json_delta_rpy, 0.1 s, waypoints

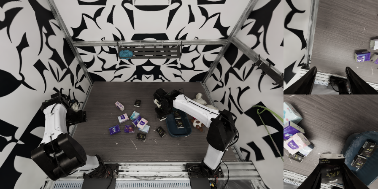R 313 -69 115, 11 8 -99, 40 -92 -3, 37. L 244 453 161, 14 2 -99, 25 -97 1, 67. Camera -54 65 801, 63 0 -78, 0 -100 0

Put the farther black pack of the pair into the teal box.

{"right": {"position": {"x": 19.9, "y": -40.1, "z": 10.0}, "rotation": {"roll": 1.5, "pitch": -1.8, "yaw": -5.9}, "grip": 0.35}, "left": {"position": {"x": 0.2, "y": 0.0, "z": 0.8}, "rotation": {"roll": 0.0, "pitch": 0.3, "yaw": 0.1}}}
